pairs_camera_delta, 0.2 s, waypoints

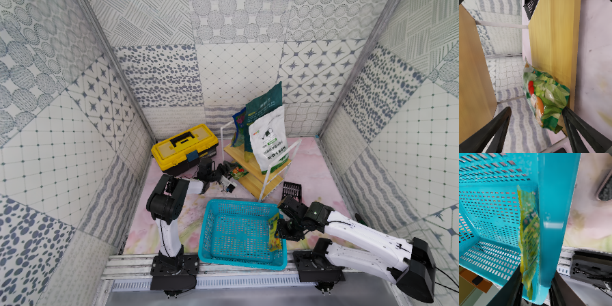R 215 352 739, -32 67 68, 95 26 19, 30. L 19 97 947, 82 -15 56, -29 72 63, 80. Camera 894, -1 -63 -78

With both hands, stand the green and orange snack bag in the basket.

R: grip=-12 | L: position x=-1 y=+6 z=+4 rotation rx=-0.9 ry=-0.4 rz=+0.2 grip=+1
